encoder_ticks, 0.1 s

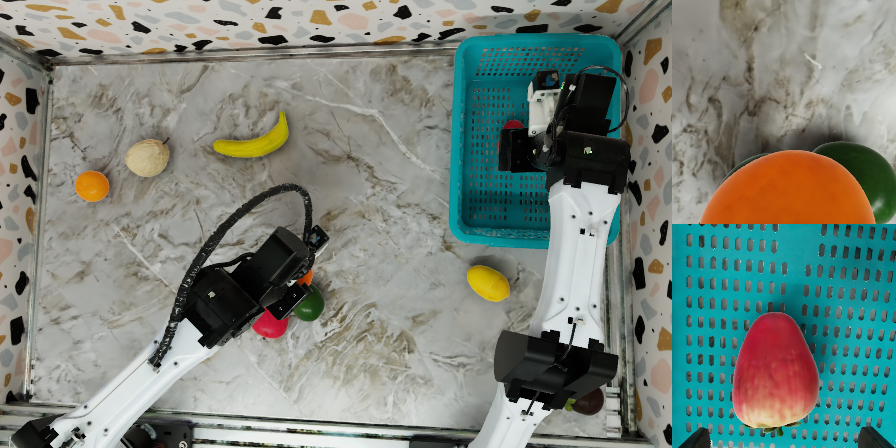R joints -11 146 140 -67 -4 -12, 552 -398 77, 30 1 -95, 3 -100 0, 75. L joints -43 121 103 -63 0 3, 327 4 93, 10 -11 -99, -71 -71 1, 60. Camera 361 -167 854, 7 12 -99, 1 -99 -12
1922,3705,3641,1284,2000,1915,75,1563,3426,3221,1328,2053,2079,60

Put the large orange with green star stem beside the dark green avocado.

1928,3753,3638,1324,2003,1921,76,1559,3533,3313,1336,2054,2073,50
